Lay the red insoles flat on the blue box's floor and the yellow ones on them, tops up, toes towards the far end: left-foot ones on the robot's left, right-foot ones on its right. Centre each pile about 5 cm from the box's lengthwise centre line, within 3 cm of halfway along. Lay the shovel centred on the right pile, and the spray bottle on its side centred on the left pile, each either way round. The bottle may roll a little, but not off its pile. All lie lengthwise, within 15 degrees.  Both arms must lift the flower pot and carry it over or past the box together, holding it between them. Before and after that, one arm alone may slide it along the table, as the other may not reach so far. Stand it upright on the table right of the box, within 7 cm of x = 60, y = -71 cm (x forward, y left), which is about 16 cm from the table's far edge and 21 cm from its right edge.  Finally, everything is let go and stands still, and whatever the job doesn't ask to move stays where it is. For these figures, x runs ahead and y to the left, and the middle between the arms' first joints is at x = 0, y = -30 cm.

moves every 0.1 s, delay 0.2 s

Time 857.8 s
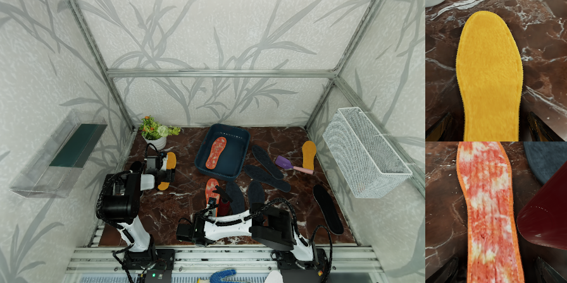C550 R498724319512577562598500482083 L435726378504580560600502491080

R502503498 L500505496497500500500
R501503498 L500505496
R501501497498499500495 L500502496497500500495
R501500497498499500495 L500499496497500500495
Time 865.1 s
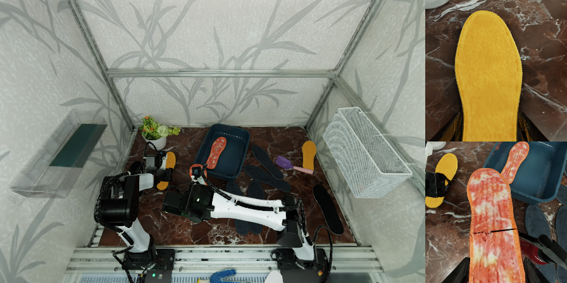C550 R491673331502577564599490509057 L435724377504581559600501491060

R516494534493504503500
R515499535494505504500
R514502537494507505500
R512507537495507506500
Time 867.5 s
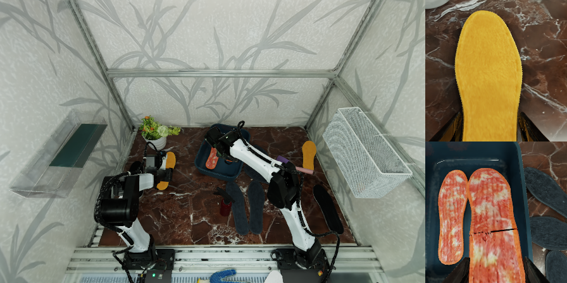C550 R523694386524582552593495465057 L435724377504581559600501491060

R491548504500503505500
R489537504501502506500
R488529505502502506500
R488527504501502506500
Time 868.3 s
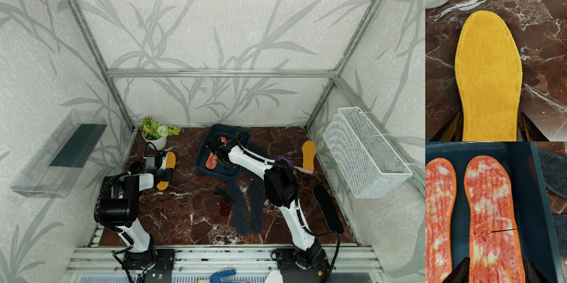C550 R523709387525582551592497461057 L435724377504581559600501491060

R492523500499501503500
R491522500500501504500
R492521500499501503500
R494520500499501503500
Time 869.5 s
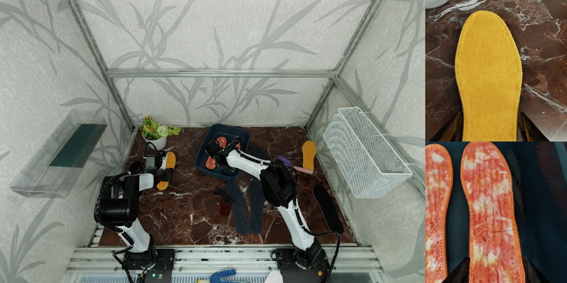C550 R521716387524583551592498460057 L435724377504581559600501491060

hold
hold
hold
hold
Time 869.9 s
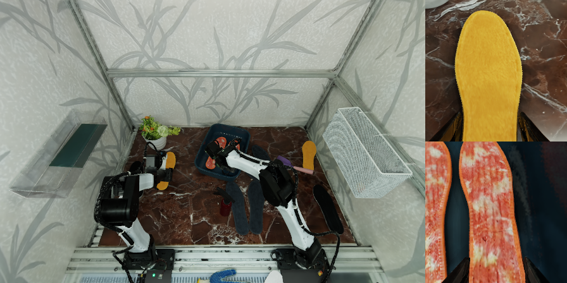C550 R521717387522583550592499460057 L435724377504581559600501491060

hold
R499498500500500499514
R498498500500500499513
R497497500500500500509 L503489500499501500500
R496497500 L506478500
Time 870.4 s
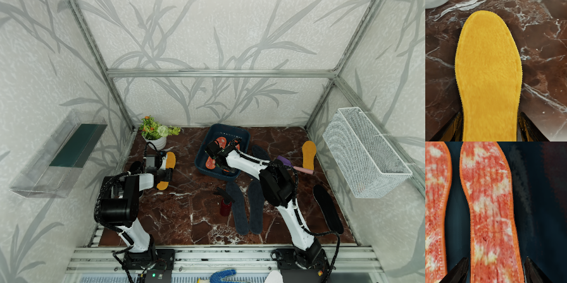C550 R521717386522584550592499460070 L435724377504581559600501491060

R495489500 L514465504500502499500
R496482499 L521454509503502499500
R496479499 L522456510503501499500
R503468497500502499500 L531457510502501499500
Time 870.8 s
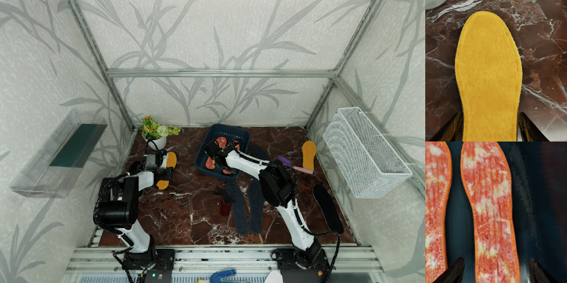C550 R520716386522584550592499460070 L438718377506582557599501488060

R508457496500505499500 L539458510
R520453497501509500500 L543459510500501499500
R531454498501513500500 L540462510
R541456497501516499500 L532471508499499499500
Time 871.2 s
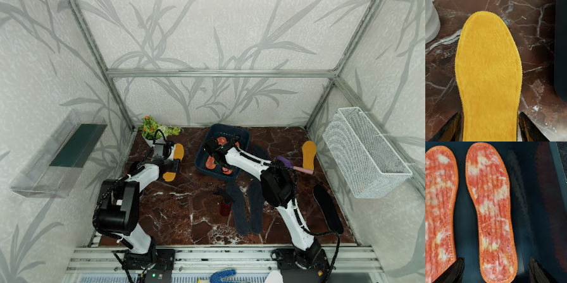C550 R520709386524584549591499458070 L452705383510580559599501483060

R536460501502513499500 L518484503498497500500
R538460502504515500500 L520491504497498500500
R540462500504516500500 L526494504497499501500
R544462499505518499500 L536490508498500501500
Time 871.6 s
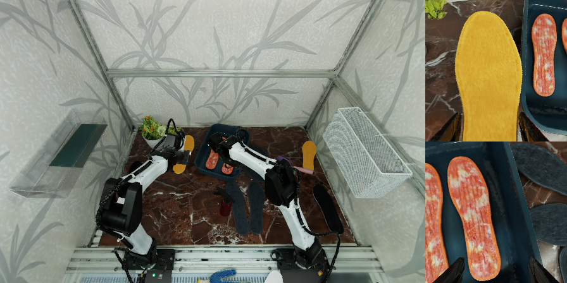C550 R529705385530585543585496447070 L461698385511580559598500482060

R549465500505520499500 L542489510499501500500
R551468500505521499500 L540490510499501500500
R550472498505520498500 L535494510498500501500
R550478497504520498500 L535498509498500501500
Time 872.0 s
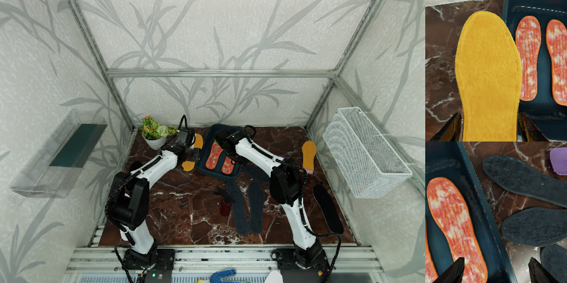C550 R540700385537585537574497433070 L476695388514581557597500478060

R551482495504520497500 L537500508498500502500
R548484495503519497500 L535501507498500501500
R550486494503520497500 L536502507498501501500
R551487494504521497500 L535503508498501502500
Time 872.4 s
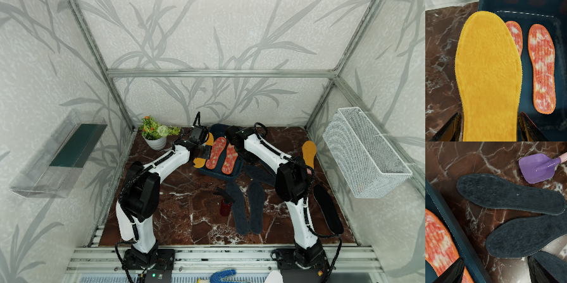C550 R553700385543585530560497420070 L489696391515582555597500474060

R547487494503519497500 L531503507
R549488494503520497500 L533505507498501502500
R550489495504521497500 L534507506497501502500
R546491493503518496500 L529506506
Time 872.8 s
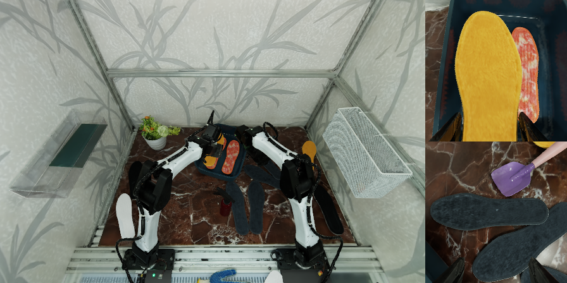C550 R565702384548585521543498410070 L502697394516583553596500470060

R548492492502519496500 L529508505498501502500
R548493492502520496500 L528510503497501502500
R544492493502518496500 L526509505
R547496492500519496500 L522516504498500502500
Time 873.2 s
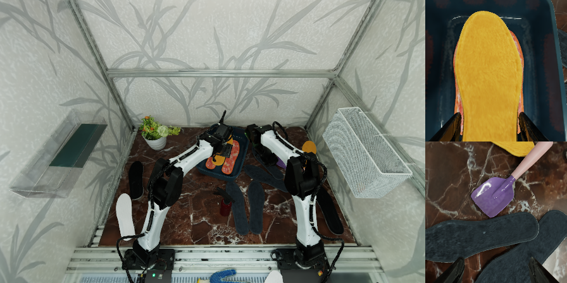C550 R578703384552585513525499403070 L513700396517584551594500467060

R548500491499519495500 L518522502498500503500
R543502491498517495500 L514521503
R545506491498518495500 L512522504
R546507492497519496500 L511521504500499501500
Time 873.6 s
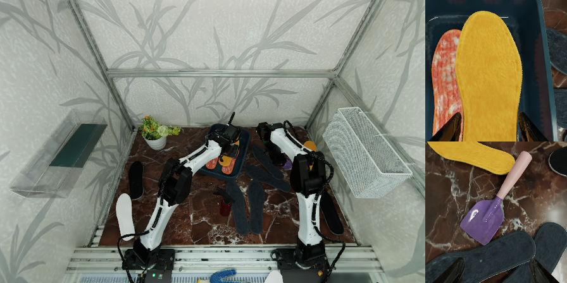C550 R591704383553584504505501400070 L521706397517586549594501465060

R541504493498517496500 L509516505
R541503494498518496500 L507514506
R537501493498516497500 L506511507503499499500
R534501493498515497500 L506508508503499498500
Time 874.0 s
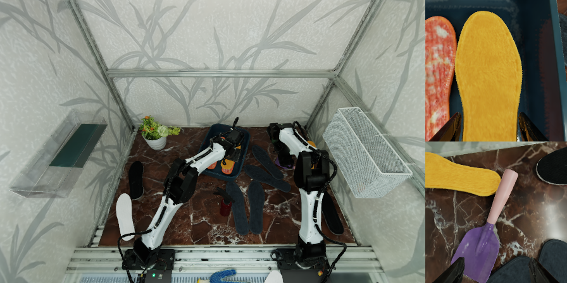C550 R603708382554584494487501401070 L523714397515588546594502465060

R529500491497513497500 L504509506503499499500
R525500491496511497500 L501511505
R520499492496509498500 L500511504
R517499492496508498500 L499511504
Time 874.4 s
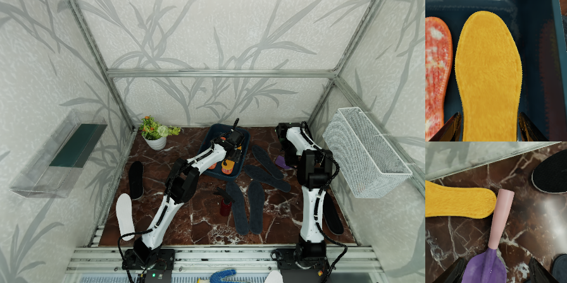C550 R611710382553584487473502404070 L524715398517586547594501465060

R516498491496507498500 L498511505
R515498491496506498500 L497511504501498500500
R514498491496506499500 L497511504
R514498491496506499500 L497511503
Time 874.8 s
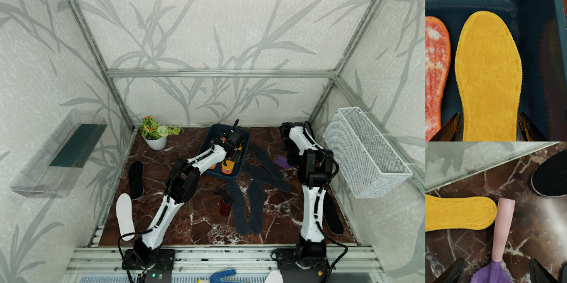C550 R615712382553583484467502406070 L524716399517586548594501465060

R513498492496505499500 L498509504
R510497491496504499500 L498508504
R507496491496503499500 L498508503
R505496491496502499500 L497507503
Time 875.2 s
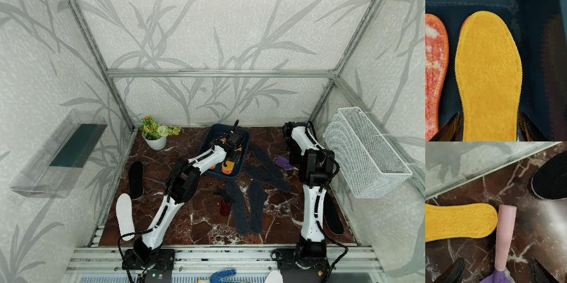C550 R618712382552583481463503407070 L524717399517586548594501465060

R505496492496501499500 L497507503
R505496492496501499500 L497507503
R505496492496501499500 L497506503
R505496493496501499500 L497504502
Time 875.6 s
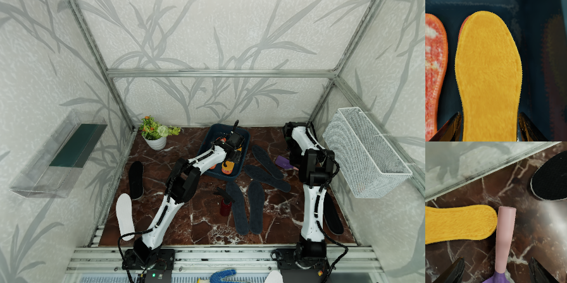C550 R618712382552583481463502407070 L524718399517586548594501465060

R504497495 L498502502
R503498497 L498499502
R501499498 L499499502
L499499501
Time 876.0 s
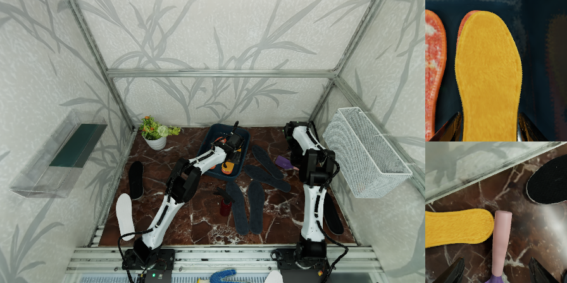C550 R619711380552582478461499408070 L524719399517586548594501465060

hold
hold
hold
hold
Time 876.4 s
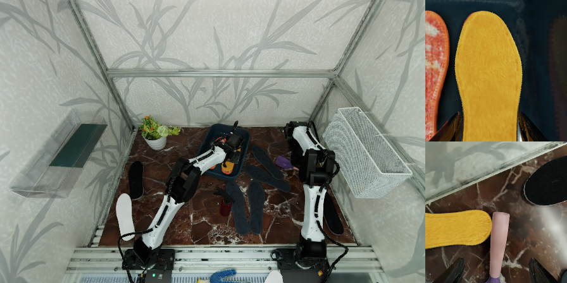C550 R619711379552582477461499408070 L524719399516586549594501466060

hold
hold
R499508501501500502495 L499499501500500500515
R497515501502500503495 L497498502500499500515
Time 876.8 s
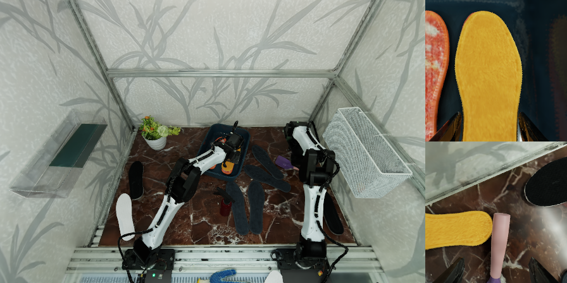C550 R619711380553582477462499408070 L524719399516586549594501466060

R497524501502500504490 L496498502500499500510
R497530499502501506490 L494498503
R496528502504500507490 L495489501
R495527503504500507491 L497481497
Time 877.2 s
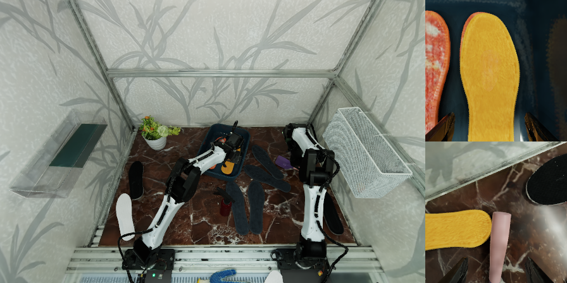C550 R619716379553582477462499408057 L523719400516586549594501466073

R495518504504500506494 L494469492
R495510505504499505500 L489456488501501500500
R495506503502499505500 L481448482504502498500
R495505500501499505500 L474444476507503497500
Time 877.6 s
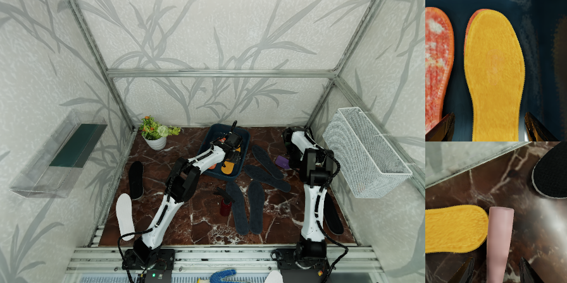C550 R619721380551584479461501408049 L521719399515587547594502467073

R496504499500499505500 L479454483507503497500
R496504499500499504500 L481460486510504496500
R497502499500500504500 L481468485511505495500
R498500499 L479475482509505497500
